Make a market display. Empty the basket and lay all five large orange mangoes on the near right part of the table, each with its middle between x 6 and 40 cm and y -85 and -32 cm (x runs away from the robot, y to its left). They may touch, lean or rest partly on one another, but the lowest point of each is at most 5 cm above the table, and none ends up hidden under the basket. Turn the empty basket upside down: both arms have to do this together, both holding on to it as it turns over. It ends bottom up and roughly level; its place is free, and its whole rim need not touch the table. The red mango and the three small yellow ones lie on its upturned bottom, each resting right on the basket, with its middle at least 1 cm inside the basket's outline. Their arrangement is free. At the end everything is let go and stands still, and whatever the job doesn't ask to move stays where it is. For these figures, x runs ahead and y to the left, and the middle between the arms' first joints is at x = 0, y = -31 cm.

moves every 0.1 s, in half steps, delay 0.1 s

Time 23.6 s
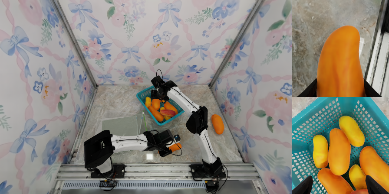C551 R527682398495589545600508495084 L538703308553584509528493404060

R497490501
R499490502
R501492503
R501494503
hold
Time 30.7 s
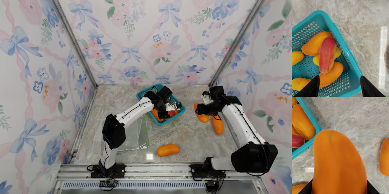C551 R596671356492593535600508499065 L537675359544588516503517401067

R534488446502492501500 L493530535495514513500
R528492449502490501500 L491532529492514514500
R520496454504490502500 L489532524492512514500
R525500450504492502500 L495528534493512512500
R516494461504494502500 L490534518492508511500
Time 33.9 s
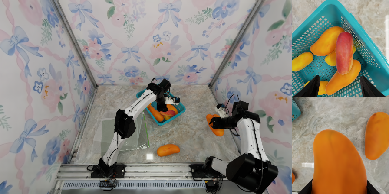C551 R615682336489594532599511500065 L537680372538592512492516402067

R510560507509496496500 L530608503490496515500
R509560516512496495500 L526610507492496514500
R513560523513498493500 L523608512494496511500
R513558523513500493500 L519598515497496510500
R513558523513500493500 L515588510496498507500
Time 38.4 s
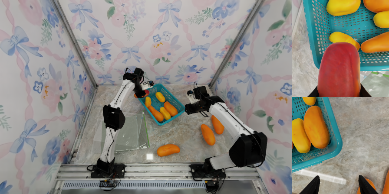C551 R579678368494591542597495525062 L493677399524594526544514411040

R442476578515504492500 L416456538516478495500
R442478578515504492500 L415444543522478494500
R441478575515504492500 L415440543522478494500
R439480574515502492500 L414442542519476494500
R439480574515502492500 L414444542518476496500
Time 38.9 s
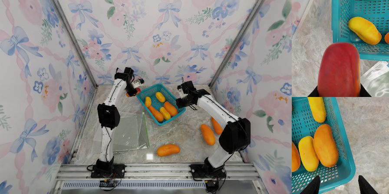C551 R564678382495589546595490529061 L474680407520593532558515420040

R439482574515502492500 L417446544518478496500
R439484574515502492500 L417464544517478498500
R439488571514502491500 L415488543515478497500
R438490569512502491500 L414500542513478498500
R440494565512502491500 L417514544510476499500
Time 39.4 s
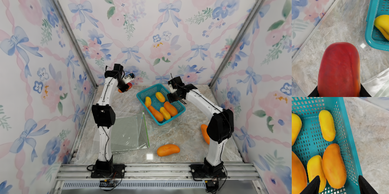C551 R552678395496586550594486532061 L460675414516590541568520429040

R440498561510502490500 L421514546510476499500
R444500558508502489500 L425524546505478498500
R444504558508500489500 L437540541501478498500
R445510555508500489500 L445548534499476497500
R467510532506502489500 L462558520496476498500
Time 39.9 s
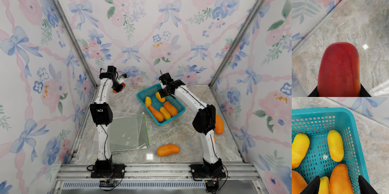C551 R538679409496584555592482534061 L446684421510590542577519440040

R487504511503504490500 L475562516496476498500
R504498497500504491500 L483566511494476499500
R506486501504504493500 L486562513494478499500
R503486504506504494500 L489552512494480499500
R503490504506504494500 L491532509498486499500
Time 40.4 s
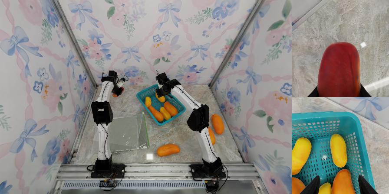C551 R535681411498584554591480535061 L443698421506593537585515449040

R501494503505504496500 L492520507498488499500
L493512508500490500500
L493512508500490500500
L493514510500490500500
L494506511502492501500
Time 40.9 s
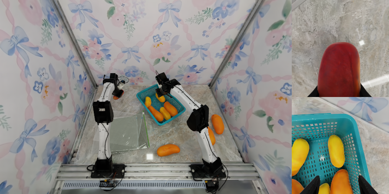C551 R535680411501583556591476534061 L442705421504595532588512454040

L496502512502494501500
L498500512503494499500
L499500511503494499500
L499496506
L499490506
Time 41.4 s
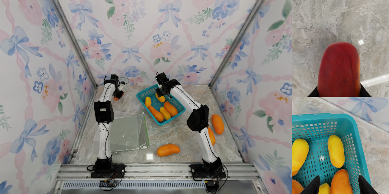C551 R536680411501583556591476533061 L442709421503595531590511457040

L498488508
L499488506
L499488506
L499488506
L500490504
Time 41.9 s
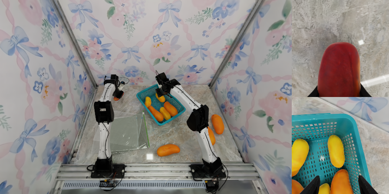C551 R536680411501583556591477533061 L442709422503595531590511458040

L500492504
hold
hold
hold
L500504496
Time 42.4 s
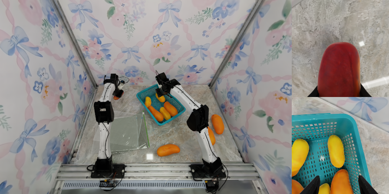C551 R536680411501583556591477533061 L442707423503595532590512458040

L499504497
L499504497
R498526508 L499526497499496502500
R498552517500498500500 L499548497499494502500
R497582523499496497500 L501554498500494500500
R497598526497494496500 L500532504
R498596529500494496500 L499508515509498500500
R498594533500494496500 L499496518511498501500
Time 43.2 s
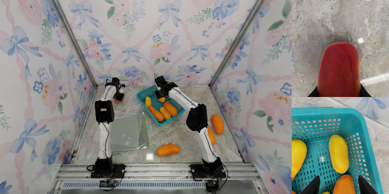C551 R534693414501583556591476534061 L442717420502596527591510460040

R501588537502494496500 L499492518511498501500
R503582540502494496500 L498494517511498501500
R508576543 L498492517510500499528
R512572545 L498490517510500499528
R508552543 L500490513509500500517
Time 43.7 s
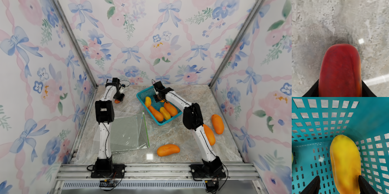C551 R533708419501583555590475536061 L442717421501596529591511461059

R507536538 L498492508
R505528521 L497490505
R503522511 L498486504
R506516506 L501456498
R504514505 L503426495
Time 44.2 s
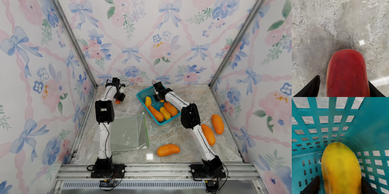C551 R533712424501582557590475535061 L442717422501595530591512461067

R505514503 L505410491
R505514503499498497495 L505382496510496499500
R506512501499498497495 L506370494512492499500
R506510501498498499491 L505384491510492499500
R503510499498498499491 L503380495516490500500
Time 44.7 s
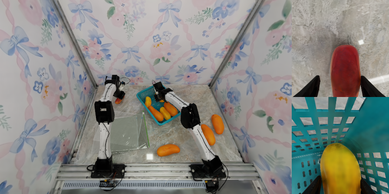C551 R534713425501582557590475536054 L443706421501595531592512463067

R502510496498498499491 L501384494521488500500
R500508496498500499491 L502382492522486498500
R500508496498500499491 L507380492522484498500
R500506496498500499495 L522390494520484497495
R503506495498500499495 L536406488514482499495
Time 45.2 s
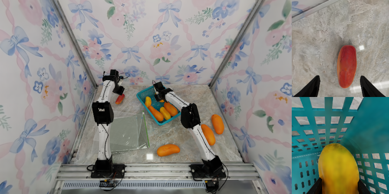C551 R534713425501582557590474536048 L444691421498592539595514471066

R503496495498500499495 L553422481514482499500
R503486495498500499506 L563430475514482499500
R501458489500500500500 L561438471516482500500
R501428485502500501500 L553444481519480499500
R502412483504500502500 L539454491522482498500
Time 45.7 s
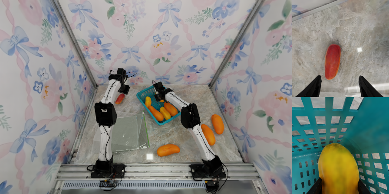C551 R534713425500582558590474536048 L458686415496591541597514478063

R504384480507502504500 L537458495522482498500
R502358479511502506500 L540460494522482498500
R498348483514502508500 L538454498523482499500
R495336488519502510500 L544452494524482497500
R493334487522502510500 L547450493524482497500
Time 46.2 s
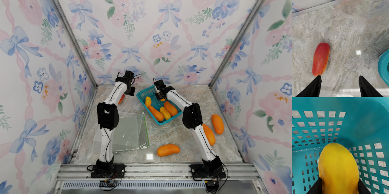C551 R535702423500582558590474536048 L468686412492589545598515486063

R491344486522502510500 L538452493523482499500
R493340487524504511500 L546452491524482497500
R497338489526508512500 L555456487524480497500
R524350493522512510500 L561456483524478497500
R551356498519516508500 L569454482527476496500
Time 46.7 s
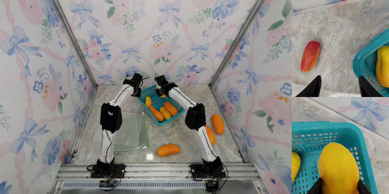C551 R534689422497578562590475535048 L479686409489586549599516494063

R577368501513516505500 L567456482527474496500
R595380501510518503500 L562458481527474496500
R612392504506520501500 L561460480526472498500
R611402501504516500500 L561464483524472497500
R599406497506514501500 L562468486524472497500
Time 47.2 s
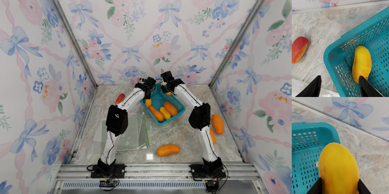C551 R550682423504579561593475527048 L498682403485580558599514506063

R592410493506510501500 L563480484521472500500
R589410491506508501500 L562494479517470502500
R590418489504508500500 L558500477514472503500
R594428490503508499500 L527498483512478504500
R594432490503508499500 L497496489506482506500
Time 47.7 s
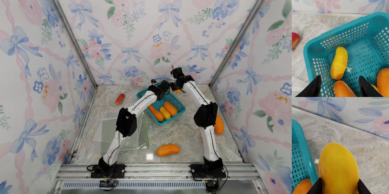C551 R566679425509581558594475521048 L515681400481574564598510517063

R592430490504508500500 L477490497503486506500
R590428489506508501500 L471488507503488506500
R590424489506508501500 L476492507503492506500
R587422490509508500500 L478498506503494506500
R589422491509508500500 L481500506502496505500
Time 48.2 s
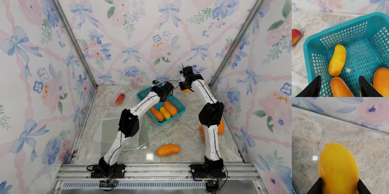C551 R586681425514584553596475515048 L515680399477573565597510522063

R589420496512508499500 L487500502
R586418496513508500500 L493502501
R587420499516508500500 L499504497
R588426497519508499500 L499504497
R584428500522506498500 L501504498
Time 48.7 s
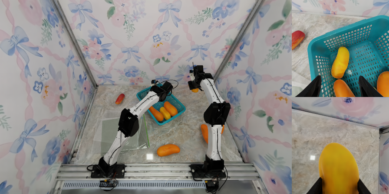C551 R605679425518584552596474508048 L514680400475572565596512524063

R586428501520506497500
R587422508522508498500 L503496499
R584422509520508497500 L503496499
R585432512522508496500 L503496499
R585452512521508495500 L503496499
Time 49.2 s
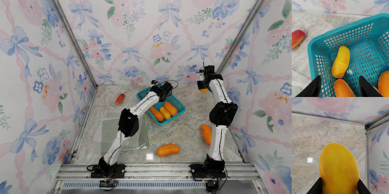C551 R623677425522581554596474500048 L514680399475572564596512524063

R581474510518506496500 L503496499
R575494509511508497500 L503496499
R569504510505508498500 L503496499
R561512513503508499500
R545534513497508501500
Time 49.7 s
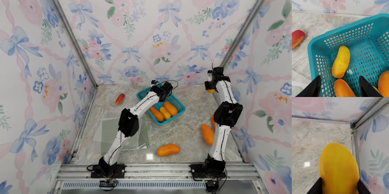C551 R637682426526580554596473494047 L514680399475572564596512524063

R531548505495508502500
R521546502495508502500
R514540503500510500500
R512536502504510500500
R512534504504512500500
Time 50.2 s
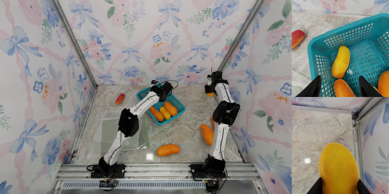C551 R641696426525584547597475493047 L514680399475572564596512524063

R512504507510510499500
R515484515514510496500
R512486511512510495500
R513484509511510497500
R511482508511510497500
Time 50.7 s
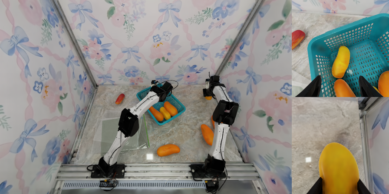C551 R641706426525585546597476492047 L514680399475572564596512524063

R511482508509510496500
R511484506509510496500
R510484507509510496500
R509488505508510498500
R510478507508508498500
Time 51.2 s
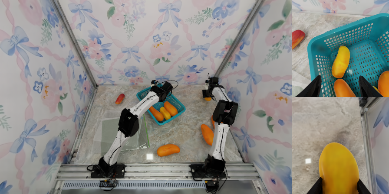C551 R641709426526585546596476490047 L514680399475572564596512524063

R510472507509508496500
R510470507506508497500
R509472505506508497500
R509470505506508497500
R509470505506506497500
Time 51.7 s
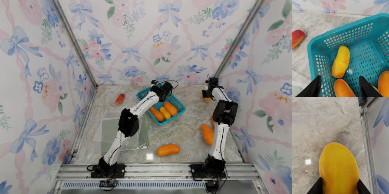C551 R641710426527584546596476488047 L514680399475572564596512524063

R507470504506506497500
R506472506505504498500
R503472506
R503472506
R502476505
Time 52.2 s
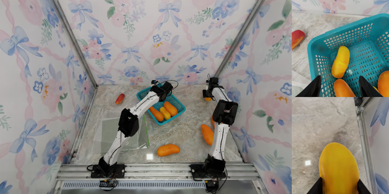C551 R642708426529583547596475485047 L514680399475572564596512524063

R499482502
R498486499
R498488499
R500488500
R500488500
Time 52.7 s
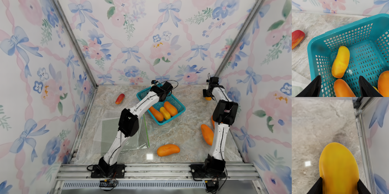C551 R642708426529583547596475485047 L514680399475572564596512524063

R500488500
R499492502
hold
hold
R500506500
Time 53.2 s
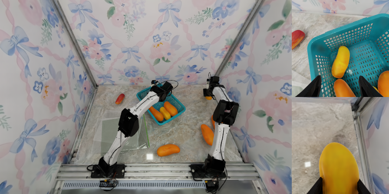C551 R643706427529583548596475485047 L514680399475572564596512524063

R500506500
R500506500
R499506502
R500506500
R500506500
R500506500
R497506501
R497528501 L498528508495502504500
R497552501498502499500 L495556513489504508500
R500562500 L494584519485506510500
R500572496 L490610527482506513500
R501564494 L490632531478506515500
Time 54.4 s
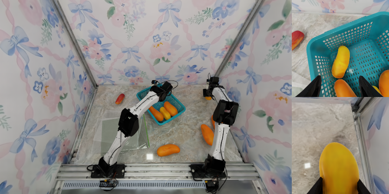C551 R643707427530582549595475484047 L513682400476573564597514521063

R499558493 L489646528475508516500
R499554493495502502500 L491640529476508514500
R500552491493502501500 L490628531480508512500
R500550491493502501522 L485612540486506509500
R499550490493502501522 L479606543492504507500
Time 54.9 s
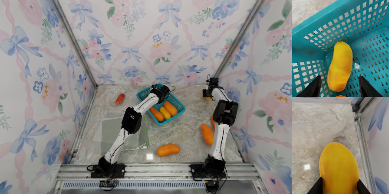C551 R643709428530581551595474484051 L511701405472578556596524515063

R499548488492502502513 L477592538494502503500
R499538490493502501500 L482582533
R498522492495502502500 L489568521
R495512493 L494564511495500504500
R485478490 L498560504494500503500
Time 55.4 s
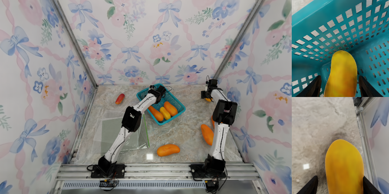C551 R643713427532581549595473483068 L508709411472578556596524514063

R476450485 L496556503494500503500
R473434483 L496552503495500504500
R467402485495496504500 L496548503495500504495
R465372490497492505500 L496544500495500504495
R468370496503492504500 L494532499496498503491
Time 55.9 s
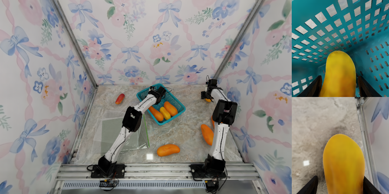C551 R642712425532584544595473483068 L508713412472579555596525513060

R476362498507488504500 L496512498499498502491
R479362493507484504500 L498502499500498500491
R464360487504482505500 L501500498500500500491
R449360481504480505500 L499500497500500500491
R429380468500478504500 L499500497500500500491
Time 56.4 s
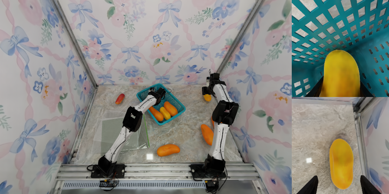C551 R639698425527585544596476488068 L508716412471579554596526513045

R410392460499476506500 L500500496500500500491
R399404459493474508500 L498490495499500502491
R399418455491476509500 L498480495499500502491
R410432456491478509500 L502448492504500497495
R419436456493480508500 L507418490510500494495
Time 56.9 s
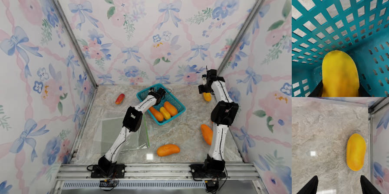C551 R624690420519589541598480500068 L508716412471579554596526513040

R432430461499484506500 L509402491513500493495
R435430460502484505500 L510376490519498490506
R432434461502484505500 L514356491523498487500
R435440465502486505500 L515362490525498488500
R430444465501484507500 L514360491525498488500
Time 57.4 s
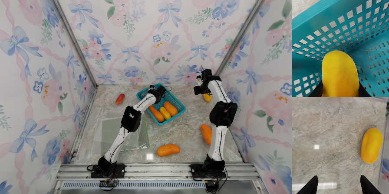C551 R613688414513592536598483509068 L508705411474577557596522514040

R429446464501484507500 L510366490524498490500
R436446463501486507500 L507380492521498491500
R428444461500486509500 L500374491522496489500
R419444456500486509500 L497364494524494486500
R409446449499484511500 L469368499520492488500
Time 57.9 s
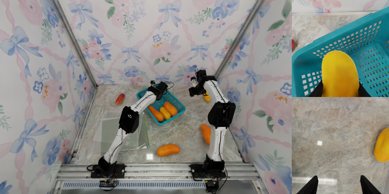C551 R601687410508594533597486518068 L510691410477573564597516516040

R402446445496482512500 L442376503516490491500
R407446450498484512500 L423392504513490493500
R411448450498484512500 L403416507504488497500
R411450445496484512500 L396438507495490502500
R412450444496484512500 L404452505489494503500
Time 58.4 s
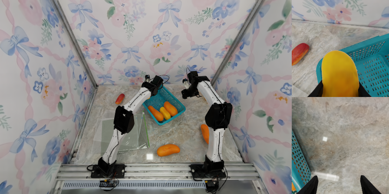C551 R583687403500596528595491529068 L498678413474571566596512524040

R410450444496484512500 L410458499487498502500
R411452443496484512500 L414460499487498500500
R414452444495486513500 L416464496487498500500
R415452443493486512500 L414458499489498499500
R415450443493486512500 L414464499489498499500
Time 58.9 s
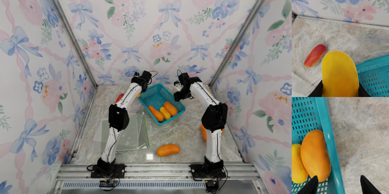C551 R567687397495597523592496538068 L481676415470576558595516528040

R414448444495484513500 L415468497489500499500
R412448448495484513500 L416470500493498496500
R411450450495484513500 L416474500
R413454451495486513500 L418470501500498496500
R414464449491486513500 L419468502501498494500
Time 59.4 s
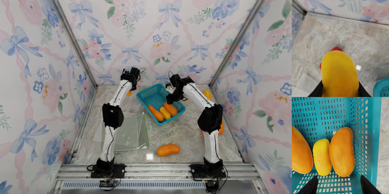C551 R551684389488598518588502547068 L462677417467580550593519531040

R415476447487486511500 L421454507504498493500
R417482448485484510500 L422448510504500493500
R416484445485484510500 L422448510507500492500
R417484444485484510500 L420462509506498494500
R442480455489490508500 L420494505498498495500
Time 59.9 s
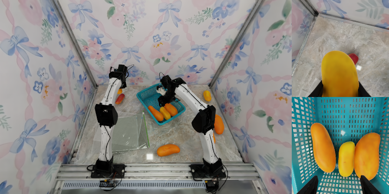C551 R534683382482598512583508555068 L444674419467581548592516536040

R470480468492494507500 L421498507501498494500
R494480478493498505500 L424502511503500495500
R500478484495500504500 L427514517503500495500
R501478485 L429528518503500495500
R500478487 L435534519503500495500
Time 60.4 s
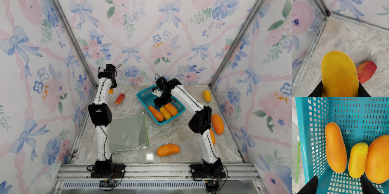C551 R528683379480598508581511558068 L426675419467583545590514540040

R501480489 L445552518503498495500
R499480493 L454562518506498494500
R500482496 L473576517506498494500
R501484498 L486572517508498493500
R500486500 L497552523514498496500
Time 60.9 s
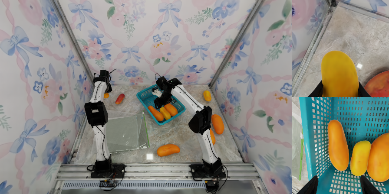C551 R528682377479598506581514558068 L415691419467586540589514544039

R500486500 L500536525518498496500
R500486500 L500524525518496496500
R500490500 L499504522515496497500
R502490501 L499494522515496497500
R502494501 L499500518513496498500
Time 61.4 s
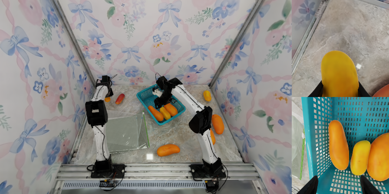C551 R528681377479597507581514558068 L415702420468585541589512545039

L501510512511496497500
L501514507506498497500
R499504502 L501512507506498497500
R500504500 L501508510508498498500
R499504502 L501512507506496497500
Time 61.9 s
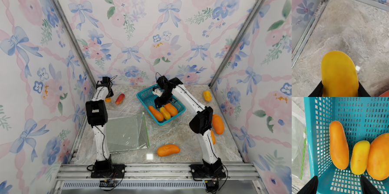C551 R528680377478597507580514558068 L414705421468584543588510546039

R499504502 L502514505505496496500
R501504503 L501506507506498497500
R499504502 L501506507
R500504500 L502506505
L502500505
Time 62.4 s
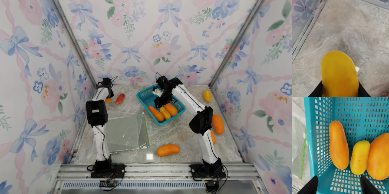C551 R528680377478597507580514558068 L414707421468584544588509547039

R501504503 L502498505
R502504501 L503500504
hold
hold
R500504500
